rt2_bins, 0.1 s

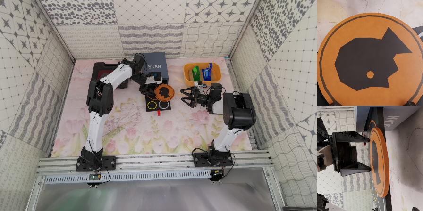R 340 -173 115, 38 91 -16, -7 -15 -99, 74. L 397 -12 98, -16 -69 -71, -97 22 0, 67. Camera -187 -10 941, 49 -2 -87, -4 -100 0

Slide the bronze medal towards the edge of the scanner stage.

0 129 129 128 128 128 130 44 129 132 137 128 128 129 63
